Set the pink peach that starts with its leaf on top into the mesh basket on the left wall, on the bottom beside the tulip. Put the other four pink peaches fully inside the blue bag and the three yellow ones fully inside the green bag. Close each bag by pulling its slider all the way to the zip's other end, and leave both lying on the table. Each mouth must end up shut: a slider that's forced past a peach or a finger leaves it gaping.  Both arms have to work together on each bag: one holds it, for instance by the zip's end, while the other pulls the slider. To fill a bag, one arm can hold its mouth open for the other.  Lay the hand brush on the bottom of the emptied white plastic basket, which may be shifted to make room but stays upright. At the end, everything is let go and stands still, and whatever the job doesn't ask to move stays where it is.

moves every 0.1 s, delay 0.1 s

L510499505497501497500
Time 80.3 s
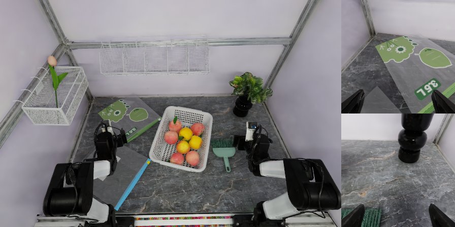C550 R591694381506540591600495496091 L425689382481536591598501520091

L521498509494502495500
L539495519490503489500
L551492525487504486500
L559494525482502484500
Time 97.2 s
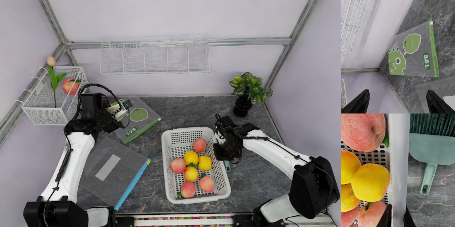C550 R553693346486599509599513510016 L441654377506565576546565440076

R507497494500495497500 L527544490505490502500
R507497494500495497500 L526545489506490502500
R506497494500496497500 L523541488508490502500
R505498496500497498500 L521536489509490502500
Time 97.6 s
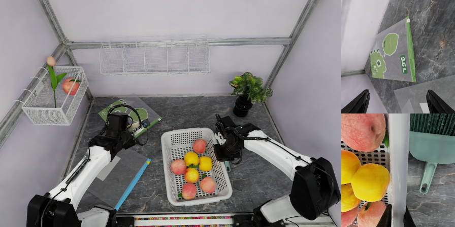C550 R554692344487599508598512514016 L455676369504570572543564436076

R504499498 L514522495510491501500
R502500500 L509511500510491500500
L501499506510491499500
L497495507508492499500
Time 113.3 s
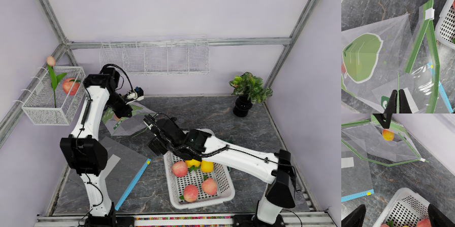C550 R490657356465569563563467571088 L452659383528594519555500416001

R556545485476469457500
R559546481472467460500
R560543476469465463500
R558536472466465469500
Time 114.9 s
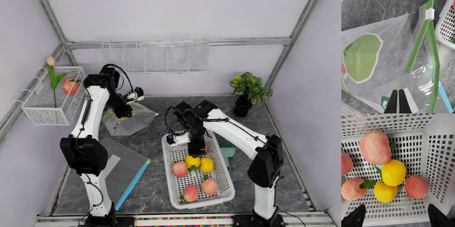C550 R523677350500600501493499600088 L452659383528594519555500416001

R502500497
R501500498
hold
hold
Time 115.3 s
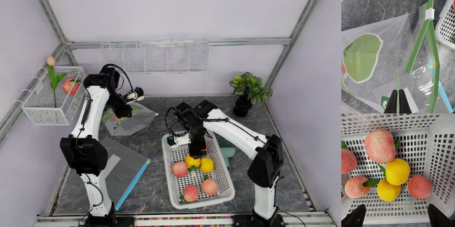C550 R524677349501600499493501600088 L452659383528594519555500416001

hold
R501513501
R501525500
R501543500
R497549503503500502500
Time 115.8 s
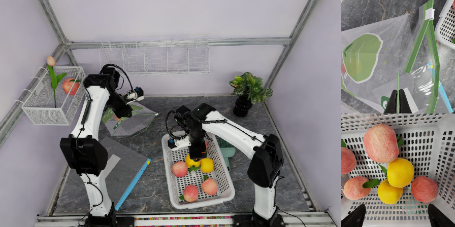C550 R526686347505600495493506600088 L452659383528594519555500416001

R493546508505500504500
R490540511507500506500
R488534513507501507500
R490532511506500506500
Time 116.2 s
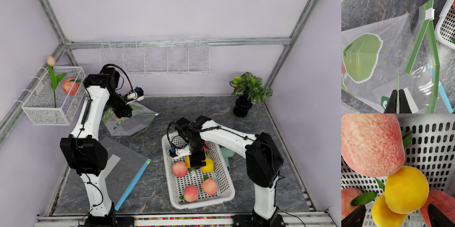C550 R527700346505600495493505600088 L452659383528594519555500416001

R490521510505500505500
R491512509504500503500
R493506507503500502500
R495504505
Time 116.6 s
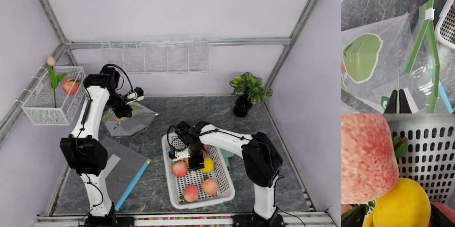C550 R525705347502600498493502600088 L452659383528594519555500416001

R497503504
R498503504
R498503503
R499502502
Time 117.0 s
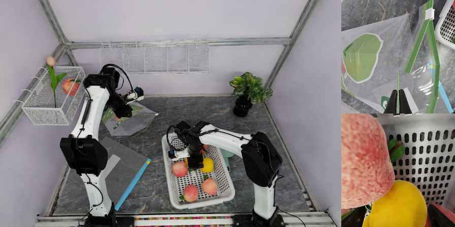C550 R524705348501600499493501600088 L452659383528594519555500416001

hold
hold
hold
hold
R501500500500501500460
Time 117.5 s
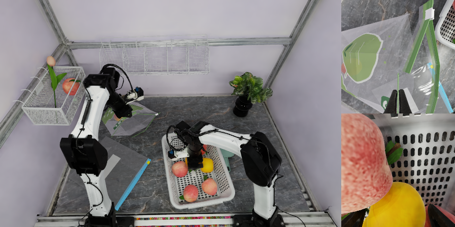C550 R524706348501600499493501600088 L452659383528594519555500416001

R501500500500501500460
R501500500500500500474
R500500499500500500485
R500500499500500500486
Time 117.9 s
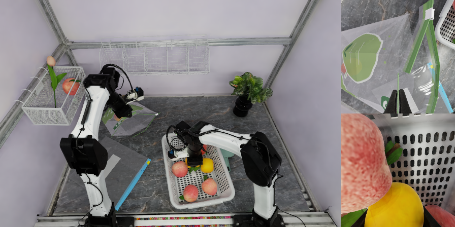C550 R524706348501600499493501600060 L452659383528594519555500416001

R500500499500500500486
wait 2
R501486500
R501473500
R500451499
R499431500
R494420500504503502490
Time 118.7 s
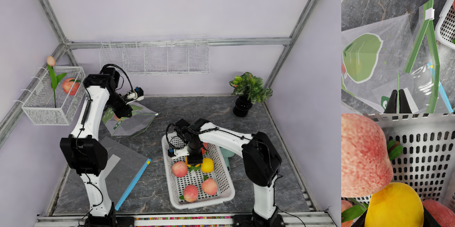C550 R523698350501600499493501600060 L452659383528594519555500416001

R493416498506505503490
R481431497515512507490
R468447497523519512490
R458459498527525518490
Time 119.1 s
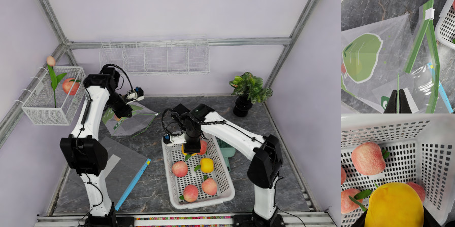C550 R517677350495599512501488599060 L452659383528594519555500416001

R450461507529529526490
R446458515529531533490
R444454519529532538490
R443447517526532543490
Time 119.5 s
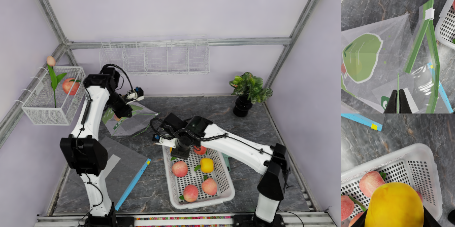C550 R502672349482591538528468591060 L452659383528594519555500416001

R443442515524531547490
R446437513520529551490
R449434511517528554490
R452433512515526556490
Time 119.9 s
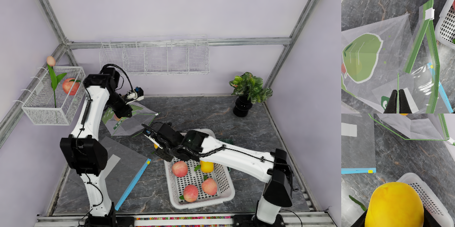C550 R488665349466575557556468576060 L452659383528594519555500416001

R453433514513525558490
R452438532519517553490
R450443549525510546490
R453461556525506535490
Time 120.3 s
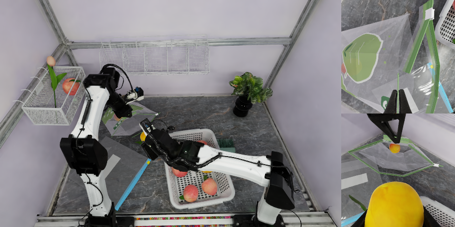C550 R474655353451549572579490561060 L452659383528594519555500416001

R460477556523504526490
R470485548519503519490
R473481540516501518490
R478482527514500516490
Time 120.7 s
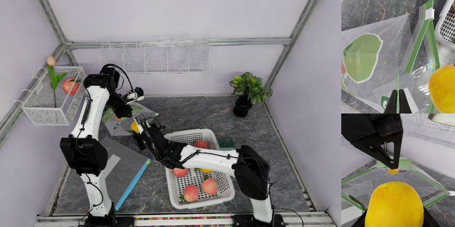C550 R462662370448529580583494556060 L452659383528594519555500416001

R483488517511499514490
R487498513508499511490
R489508513505499508490
R489514516503500506490
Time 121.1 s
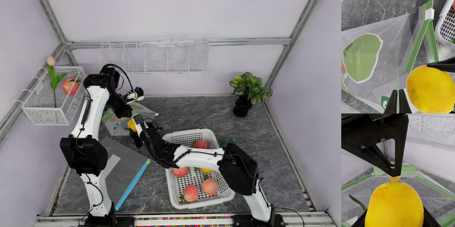C550 R458667374446522581582497556060 L452659383528594519555500416001

R489515518501500504490
R491502514502500505490
R493486510503500507490
R496479509504501507490
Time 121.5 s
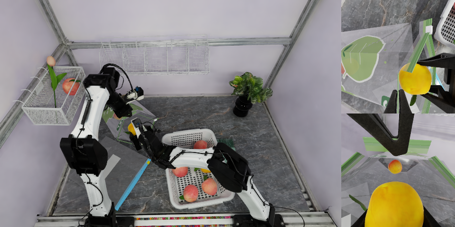C550 R456676376446526580582495557060 L452659383528594520555501416001

R496478508504501508490 L500500498
R497478508504501507490 L500500498
R497480508504501507490
R497482507503501506490
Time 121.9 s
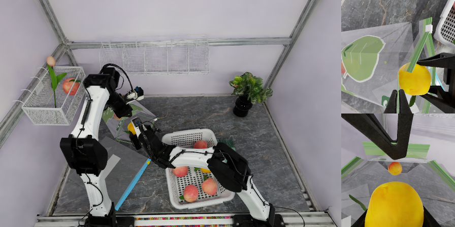C550 R456674377446523581582496557060 L452659383528594519555501416001

R497487504502500505490
R498494501501500503490
R498500499
R499502499
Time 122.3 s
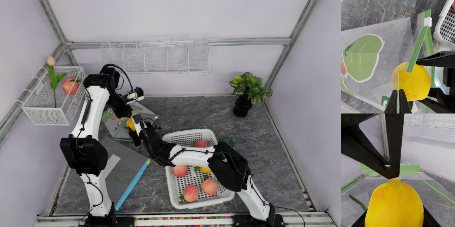C550 R456670379445519581583499556060 L452659383528594518555500416001

R499503498
R499501498
hold
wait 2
R501501500500500499527
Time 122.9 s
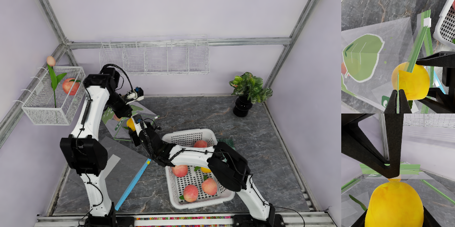C550 R456670379445519581583499556060 L452659383528594518555500416001

R501501500500500499527
R501501500500500499519
hold
hold
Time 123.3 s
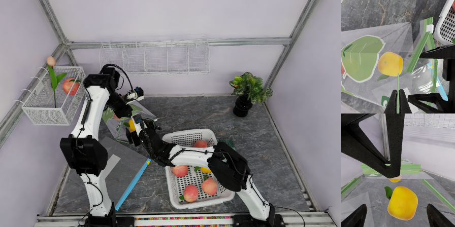C550 R456670379445519581583499556085 L452659383528594519555500416001

hold
hold
hold
R505490493501500500500
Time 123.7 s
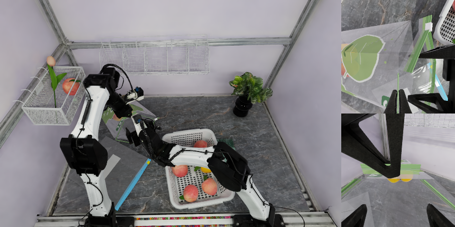C550 R456670379445519581583499556085 L452659383528594519555500416001

R509479486502500501500
R517463477
R522442470
R529429459498501500500
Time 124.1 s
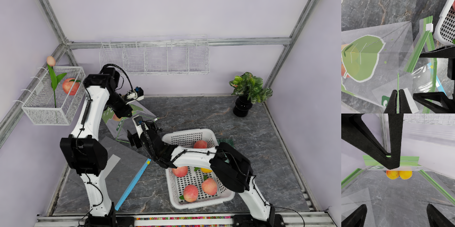C550 R459668374445521581582498556085 L452659383528594519555500416001

R534427450494501497500
R546452444485501488500
R556481442478501480500
R562515459480498466500
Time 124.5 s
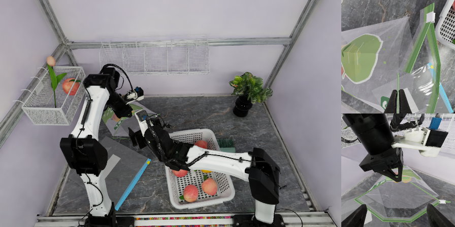C550 R469645358444528578581500558085 L452659383528594519555500416001

R564534475485494456500
R567543487489489451500
R569544492490484449500
R573537492489480451500
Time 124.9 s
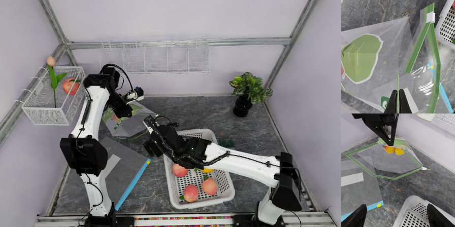C550 R483654353456556570574479564085 L452659383528594519555500416001

R574531488487476454500
R575526483483472458500
R576524480480470461500
R577523475476468465500
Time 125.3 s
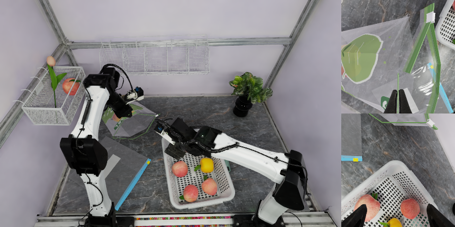C550 R508668353478584551542461582085 L452659383528594519555500416001

R578523470472466467500
R576520465469465474500
R573517461466465479500
R559512462470470486500
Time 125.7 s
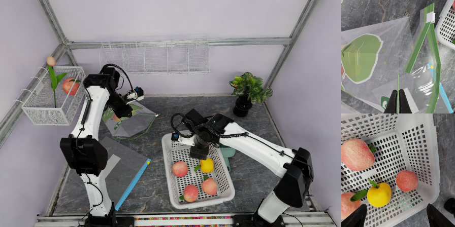C550 R531676350495597522509478597085 L452659383528594519555500416001

R546509463474475490500
R528505468481482494500
R517503473486487496500
R510502478490492497500
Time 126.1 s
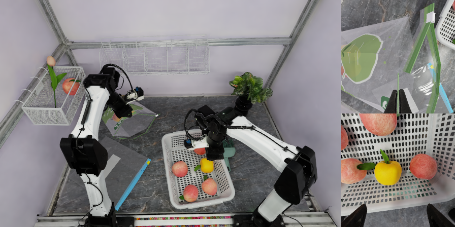C550 R540677346499600507492493599085 L452659383528594519555500416001

R508501482492495498500
R508501483493497498500
R508501484493498498500
R507501486494499498500
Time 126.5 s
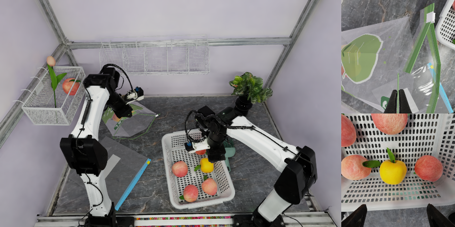C550 R541678343500600502487498599085 L452659383528594519555500416001

R505499491497499499500
R503498495
R502498498
R501497500
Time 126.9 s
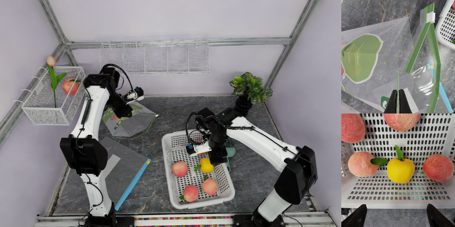C550 R542678341501600499486502599085 L452659383528594519555500416001

hold
hold
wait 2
R497513503
R495525505
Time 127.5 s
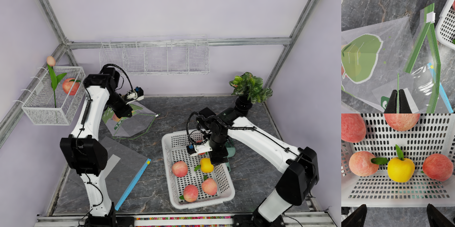C550 R543678341501600499486501599085 L452659383528594519555500416001

R493542508
R489552512
R488555513
R487554513502500502500
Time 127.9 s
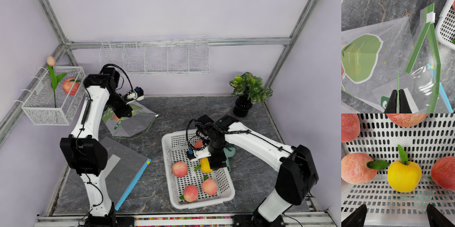C550 R543692340503600497486504599085 L452659383528594519555500416001

R488545512503500503500
R488538512504500503500
R490525510503500503500
R491516509503500502500
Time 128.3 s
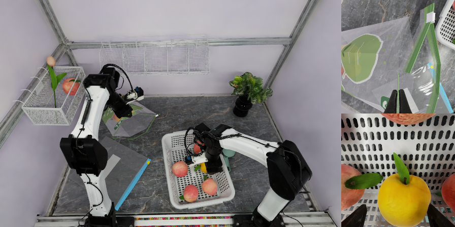C550 R542702341502600498486503599085 L452659383528594519555500416001

R493510506
R495508504
R496508503
R497508502
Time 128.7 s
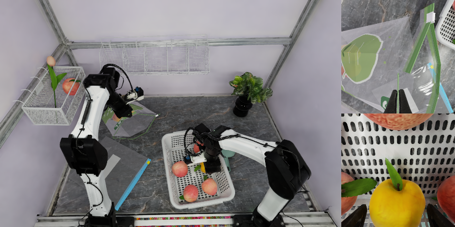C550 R541703342500600500486500599085 L452659383528594519555500416001

R497507501
R498504501
hold
hold
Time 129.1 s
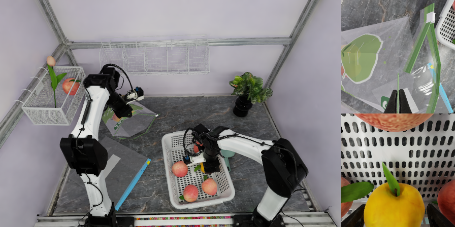C550 R541705343501600500486500599085 L452659383528594519555500416001

hold
hold
R500500500500500500460
R500500500500500500460
R500500500500500500475
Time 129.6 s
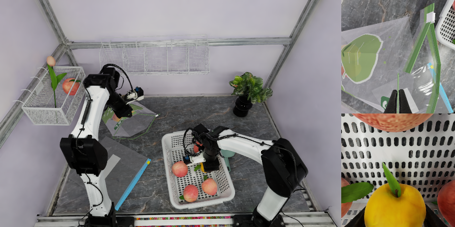C550 R541705343501600500486500599070 L452659383528594519555500416001

R500500500500500500477
R500500500500500500477
R500500500500500500477
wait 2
R500487499
R500475499
R500454499
R500436500
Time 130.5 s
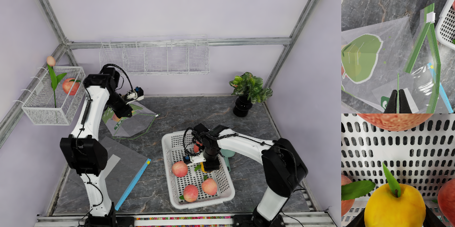C550 R541703343501600499486502599068 L452659383528594519555500416001

R496424499502501501490
R494419497503502501490
R479435498511510504490
R468452501520518507490
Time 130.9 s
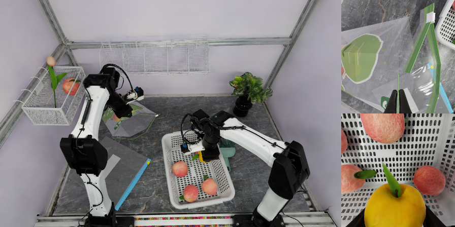C550 R534680347496600506488494599068 L452659383528594519555500416001

R456465505524525512490
R446466515529529519490
R440461524531533527490
R436455527532534532490
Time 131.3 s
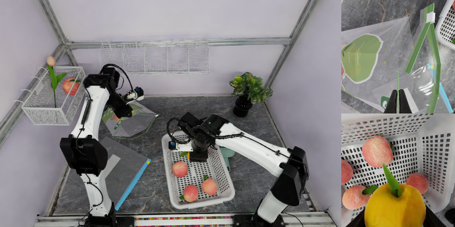C550 R521675344491597523505477597068 L452659383528594519555500416001

R437451526528534538490
R438448524525532543490
R439446522521531546490
R440445518519530548490
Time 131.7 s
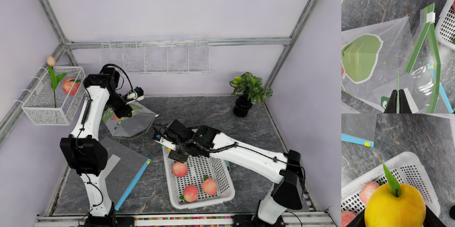C550 R499666348472581551543463582068 L452659383528594519555500416001

R441444515515527550490
R443447513512526552490
R445453521511522551490
R447457527512519549490
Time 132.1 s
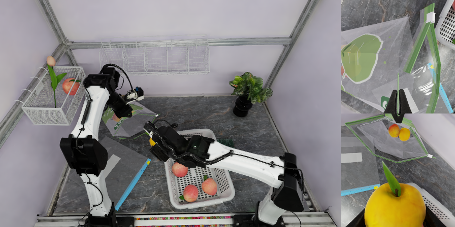C550 R484656349456562565569477569068 L452659383528594519555500416001

R450463543518513542490
R453465555524509537490
R461472556523506529490
R470476555521505523490
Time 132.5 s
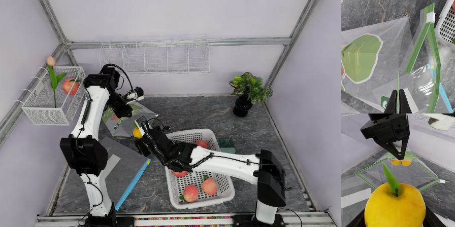C550 R465656360446536576580495559068 L452659383528594519555500416001

R478480546517504518490
R479479538515502516490
R484484526513501514490
R490493518511501512490
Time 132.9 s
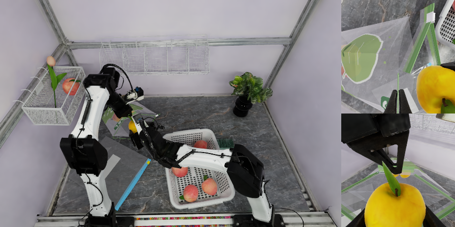C550 R460662371446526580582495557068 L452659383528594519555500416001

R493501516508501510490
R494509517505501507490
R495513519503501505490
R494513521501502503490
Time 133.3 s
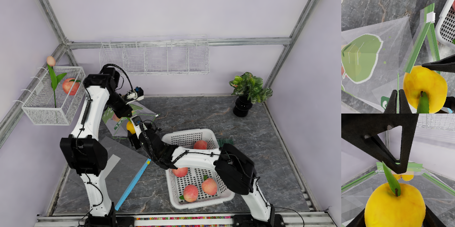C550 R457671374445523580582496558068 L452659383528594519555500416001

R495498517502502505490
R496485513503502507490
R499482509504502506490
R500482509504502506490
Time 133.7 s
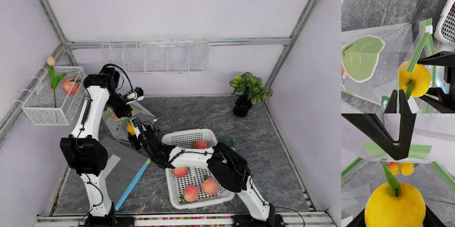C550 R456675376445525580582496558068 L452659383527594519555501416001

R500482509504502506490
R500482509504502506490
R500483508503502506490
R501486506503501505490
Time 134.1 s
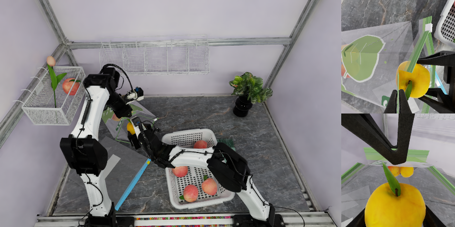C550 R455673377445523580582497557068 L452659383527594519555501416001

R501492504502501503490
R500496501
hold
hold
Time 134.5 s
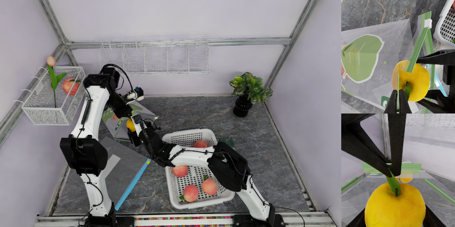C550 R455670379445519581583499556068 L452659383527594519555500416001

hold
R500501499500500499518
R500501499500500499518
R500501499500500499515
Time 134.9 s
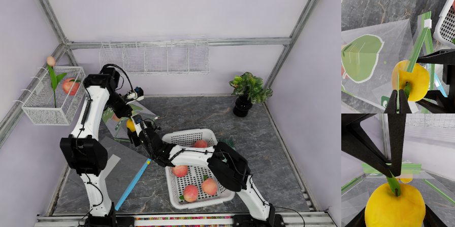C550 R455670379445519581583499556084 L452659383528594519555500416001

hold
hold
hold
hold
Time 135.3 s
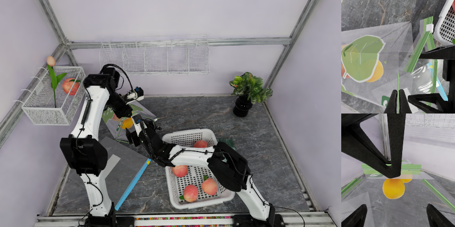C550 R456670379445519581583499556085 L452659383528594519555500416001

hold
R505490493500500500500
R509480487502500501500
R517463477
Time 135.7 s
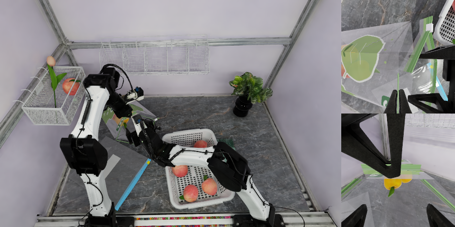C550 R456671379446519582583499556085 L452659383528594519555500416001

R522445468
R533433465497494503500
R544435466492489503500
R563462478483478503500
